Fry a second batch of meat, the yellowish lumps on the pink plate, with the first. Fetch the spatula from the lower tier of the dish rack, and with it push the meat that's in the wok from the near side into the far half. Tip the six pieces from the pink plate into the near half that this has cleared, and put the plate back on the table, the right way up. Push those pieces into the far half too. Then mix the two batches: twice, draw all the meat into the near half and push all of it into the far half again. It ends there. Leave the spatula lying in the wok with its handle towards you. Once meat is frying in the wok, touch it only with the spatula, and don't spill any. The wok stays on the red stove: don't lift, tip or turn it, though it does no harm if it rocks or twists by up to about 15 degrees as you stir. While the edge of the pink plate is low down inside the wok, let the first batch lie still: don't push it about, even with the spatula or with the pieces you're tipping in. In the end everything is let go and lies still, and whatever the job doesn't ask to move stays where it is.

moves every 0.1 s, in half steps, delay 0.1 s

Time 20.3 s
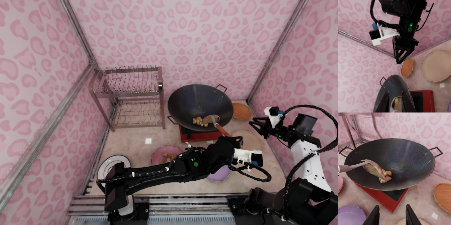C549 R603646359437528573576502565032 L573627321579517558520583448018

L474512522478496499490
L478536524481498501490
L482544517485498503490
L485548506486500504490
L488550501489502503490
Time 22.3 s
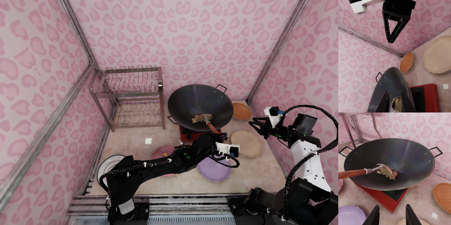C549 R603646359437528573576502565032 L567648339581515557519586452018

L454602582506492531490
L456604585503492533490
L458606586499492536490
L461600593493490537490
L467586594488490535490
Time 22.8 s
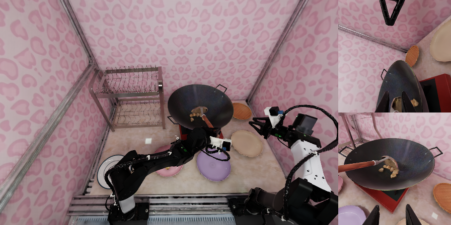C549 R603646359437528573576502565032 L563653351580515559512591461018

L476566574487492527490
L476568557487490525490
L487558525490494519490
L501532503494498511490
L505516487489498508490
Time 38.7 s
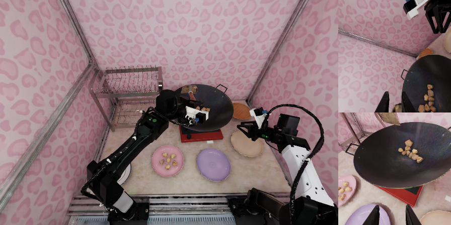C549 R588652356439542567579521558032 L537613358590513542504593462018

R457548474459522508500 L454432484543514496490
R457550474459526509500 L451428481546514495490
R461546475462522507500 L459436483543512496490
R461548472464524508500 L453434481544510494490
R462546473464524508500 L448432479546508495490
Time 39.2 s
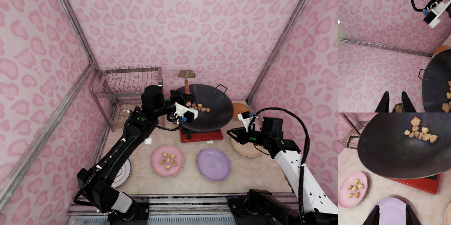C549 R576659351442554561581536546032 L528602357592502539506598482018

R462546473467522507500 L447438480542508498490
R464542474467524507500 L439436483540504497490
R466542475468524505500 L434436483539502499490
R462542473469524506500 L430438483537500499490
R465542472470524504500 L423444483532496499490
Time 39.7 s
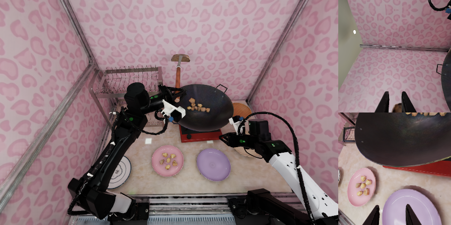C549 R566666346444563554583547531032 L516592355592492538508600501018

R467542473470524504500 L420448484528492499490
R467540473470524504500 L417452485523490499490
R482532483478520502500 L446470491518494501490
R482536483478520502500 L445482497509490500490
R476540480477522501500 L438492505500488500490
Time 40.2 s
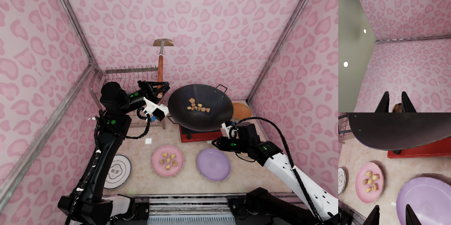C549 R558670341445569548583554517032 L500581352589484543509598517018

R464546474474520502500 L420494509496484500490
R476538482479518500500 L435496510496486500490
R481536485482520499500 L438498505492486498490
R475534484482522499500 L435502503486484497490
R465538477479522500500 L420504505482480495490
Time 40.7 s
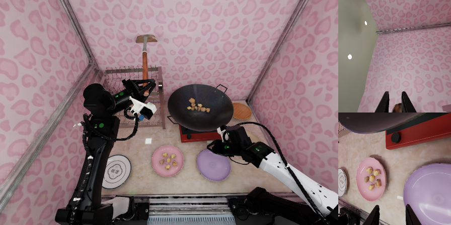C549 R551676336448574542583556503032 L487578352584483551508598519018

R461542475477524501500 L406504510480474491490
R462540477478526502500 L407506509478474490490
R463538480480526503500 L413512510476476489490
R460536478480528503500 L414516508473476487490
R456538476480530503500 L411516504472474485490
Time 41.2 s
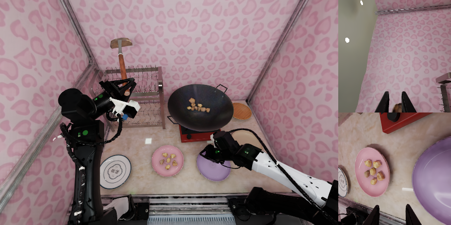C549 R542682329450580534582556487032 L469575350572483567510598515018

R460534476483528502500 L418514504475476484490
R457536474483530502500 L448512504480486487490
R452536472483534502500 L476510507486496492490
R461530479487528502500 L493512510488500496490
R461532484489528503500 L494510511490500497490
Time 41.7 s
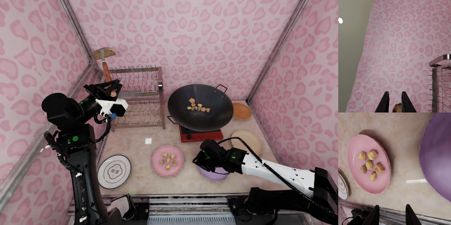C549 R532689320454585527580552470032 L458576349562485577515599507018

R464528492493528505500 L494506511493500496490
R460532490494526503500 L494504511
R472522496496520503500 L495502509
R480520507501516503500 L495502509
R483518514504512502500 L495502509
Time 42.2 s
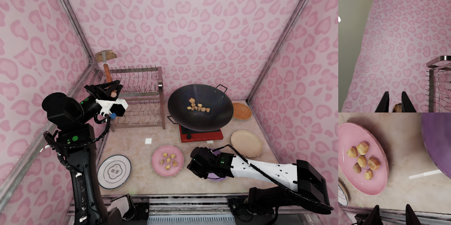C549 R525696316457587525575550457032 L458576350563486577516599505018

R482522513504508500500 L495504509
R485524510504506500500 L495504504
R488520509506506501500
R489516508506506501500
R493522505505506498500
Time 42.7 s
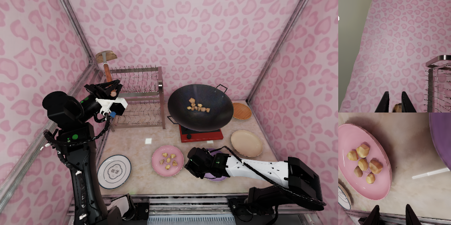C549 R522698317456586525573551454032 L457577351562487577516599503018

R495528504505504496500
R498526504505504496500
R503520504505504496500
R505514503505504496500
R508514502505504496500
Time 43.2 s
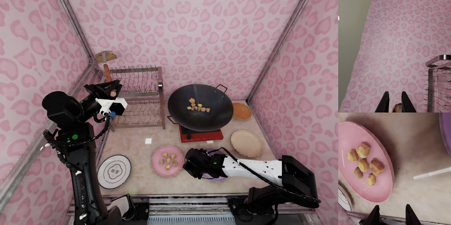C549 R520700318456586526572551453032 L457577351562487577516599503018

R508514502505504496500
R508514502505504496500
R508512502503502495500
R506508501
R504504502
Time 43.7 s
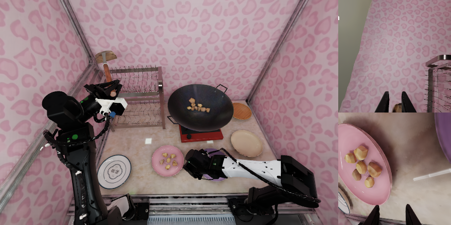C549 R520702318457586528572551453032 L457577351562487577516599503018

hold
hold
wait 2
R485514506
R472528514
R464538519
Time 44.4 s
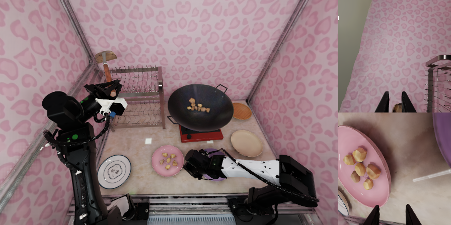C549 R520704318459587528573550453032 L457577351562487577516599503018

R461528522
R461502522504500509500
R461494522505500512500
R463492523505500512500
R465496522504500509500
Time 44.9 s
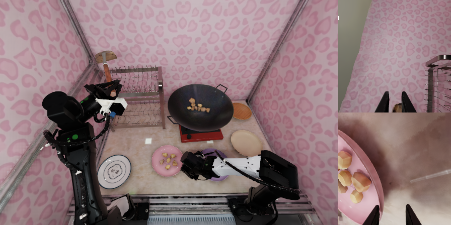C549 R517712320461588527574547452032 L457577351562487577516599503018

R474494518503500506500
R474490518503500506493
R474490518502500508493
R473494520503500506500
R476500519503500506500
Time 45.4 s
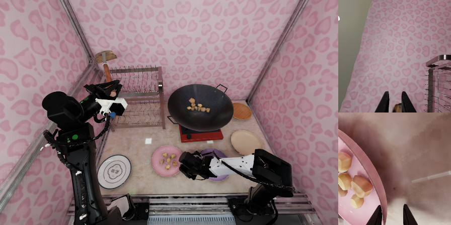C549 R515715321460588527574548453025 L457577351562487577516599504018

R477496517503500506500
R480490516503500506474
R483488514502500505474
R493492510500500500491
R496496507500498500494
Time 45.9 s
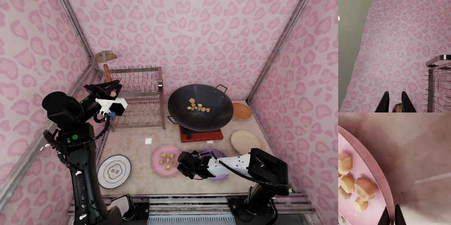C549 R512715322458586528572551453006 L457577351562487577516599504018

R497496505500498500494
R495496504500498500494
R495496504
R496496503
R499496502
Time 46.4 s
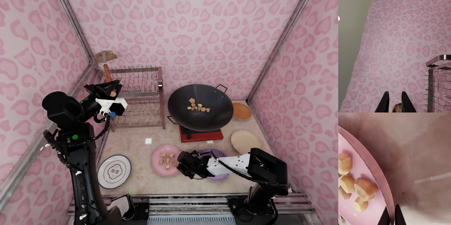C549 R512715323458586528573550454006 L457577351562487577516599504018

R497496501
hold
R497496501
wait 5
R498474499
R496452498
R497410494500500500494
R498372492
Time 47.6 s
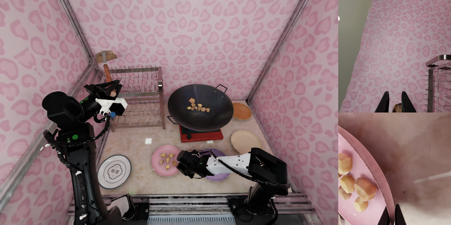C549 R513714323461588527574548453006 L457577351562487577516599504018

R496336491502502508494
R495322488503502511494
R502330483502502508494
R511344479
R529356493
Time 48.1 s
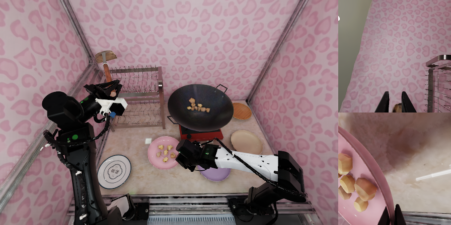C549 R510685323458586528573550454006 L457577351562487577516599504018

R544360508
R562370536
R578380558
R579404563
R572424552502494501494
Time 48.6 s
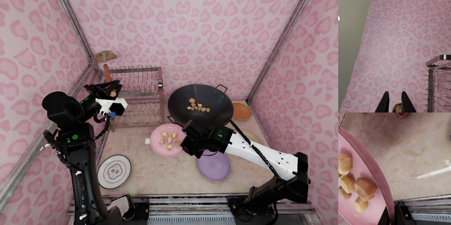C549 R518662331460587528572549451006 L457577351562487577516599504018

R558440540501488503495
R532458520501488503495
R530470525500486504495
R536480538500488504495
R545480552502488505495
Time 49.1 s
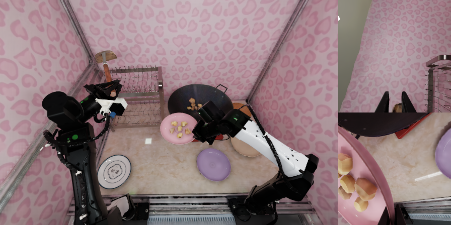C549 R530653340461588527573547451006 L457577351562487577516599504018

R533478540503492506495
R529478539505488507495
R529480539504484509495
R540482549504484509495
R530484541505488507495
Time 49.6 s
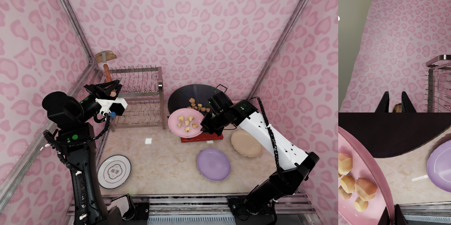C549 R542652350461589525575546452006 L457577351562487577516599504018

R529484539505486507495
R529482539504484509495
R538482548503484511495
R531486539504488509495
R527488538507488508495
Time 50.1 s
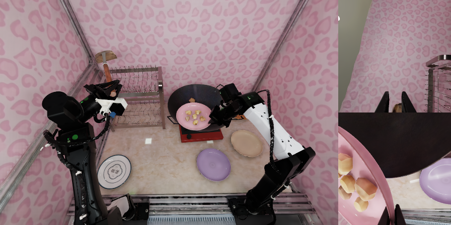C549 R553652361461589524576546454006 L457577351562487577516599504018

R526486539508486507495
R533482552510486507495
R526484544510490507495
R527490542510492503495
R529490543512494499495
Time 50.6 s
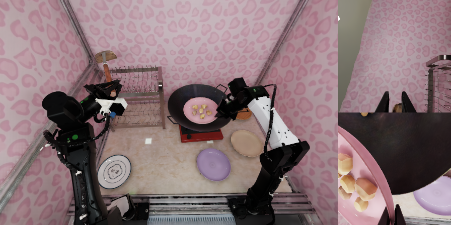C549 R563652371462589526578546457006 L457577351562487577516599504018

R535486557517494498495
R527488547514496499495
R539496546513500493495
R546502545511502488495
R553504549513504484495
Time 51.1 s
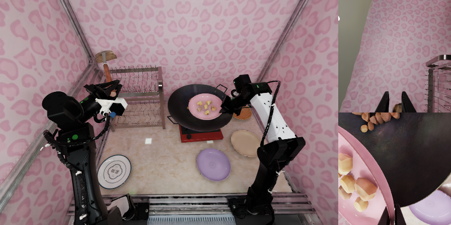C549 R571653380465589530580545460006 L457577351562487577516599504018

R546502541512504486495
R542502536509504487495
R534498534511504488495
R530498532510502490495
R529500527509504491495
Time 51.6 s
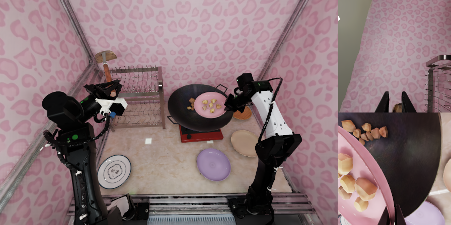C549 R580655386476591533583537459006 L457577351562487577516599504018

R524496527508504493495
R518494526509502496495
R514492525509502496495
R512494520508502498495
R512494520508502498495
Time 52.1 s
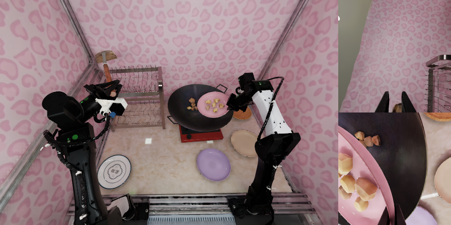C549 R586657389481592535585533458006 L457577351562487577516599504018

R512494520508502498495
R509494521507502499495
R504492518509502500495
R499490515508502502495
R496488512508502502495
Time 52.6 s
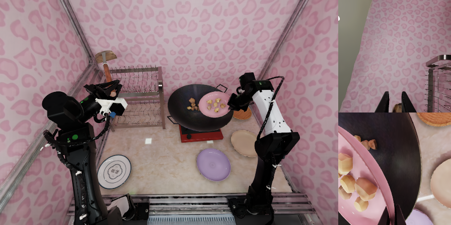C549 R588658390484592535585531458006 L457577351562487577516599504018

R496488512508502502495
R496488512507502504495
R496488512507502504495
R495490509507502504495
R495490509505500503495
R495492504
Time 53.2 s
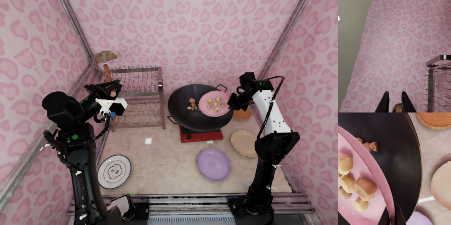C549 R588657391484592537585531459006 L457577351562487577516599504018

R496494500
R496496498
R496496498
R496496498
R496496498
R498496499
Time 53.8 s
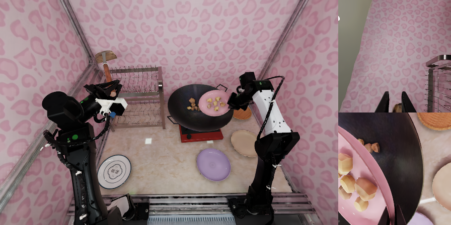C549 R588657392484591538585532459006 L457577351562487577516599504018

hold
hold
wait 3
R505510507504494488495
R509520516507486479495
R514530524511480467495
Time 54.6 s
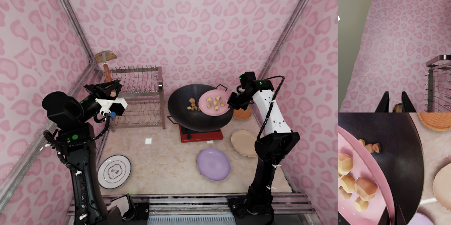C549 R588657392484591539586533460006 L457577351562487577516599504018

R518536526512476461495
R515532526514474457495
R515518526519474456495
R509502525525474454495
R501490519526476455495
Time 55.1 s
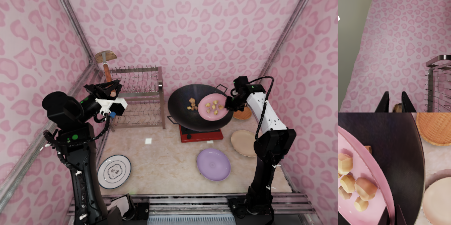C549 R589665396493592539594519472006 L457577351562487577516599504018

R495478518529476454495
R490476518529478454495
R491476516529480454495
R494478515529482454495
R493478512530484453495
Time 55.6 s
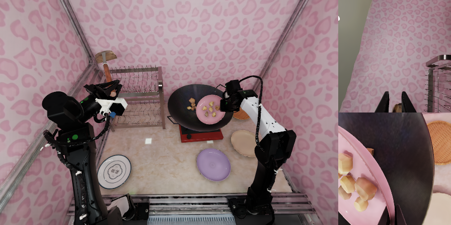C549 R584666398507586550600497492006 L457577351562487577516599504018

R492472511530484453495
R486466509530486453495
R485460508532486454495
R486460504532488454495
R490460501533490456495
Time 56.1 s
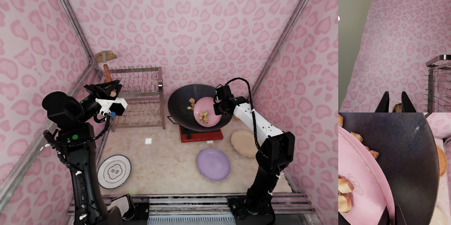C549 R578666398517577562596474506006 L457577351562487577516599504018

R494458499531494460495
R497462496527496462495
R498466495526498464495
R499468493526500464495
R499470490526500464495
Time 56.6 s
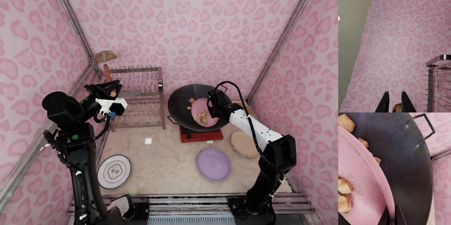C549 R572663396522565573589456512006 L457577351562487577516599504018

R498472487525502466495
R500474484527502467495
R499474481527502467495
R500476479527502467495
R500476479524504468495
